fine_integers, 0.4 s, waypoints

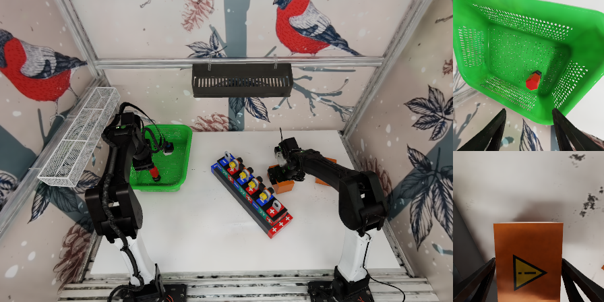R 431 -175 53, 33 8 -94, 25 -97 0, 90. L 441 376 173, 33 3 -94, -91 -24 -33, 66. Camera -111 72 887, 64 -1 -77, -2 -100 0
43055,-17487,5340,-30301,-3908,-5267,9003,44057,37597,17276,-22813,17713,-3596,6557

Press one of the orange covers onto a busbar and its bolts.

43332,-17442,4564,-30249,-3737,-5177,9011,44066,37599,17269,-22811,17711,-3599,6562
